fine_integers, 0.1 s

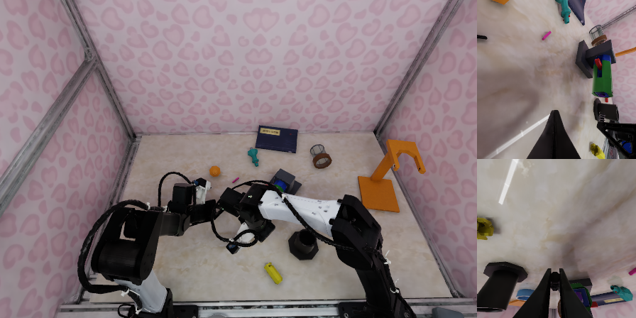R 247 17 59, 16 -14 -98, 75 67 2, 13. L 333 145 44, 43 -69 -58, -20 -70 69, 0. Camera -108 85 871, 63 -1 -78, -1 -100 0
24676,1683,5930,12036,26766,-956,1268,33347,14517,4366,22626,-119,6215,0

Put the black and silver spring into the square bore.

26438,2021,6933,10070,27186,-1039,0,33341,14510,4368,22655,-158,6225,0
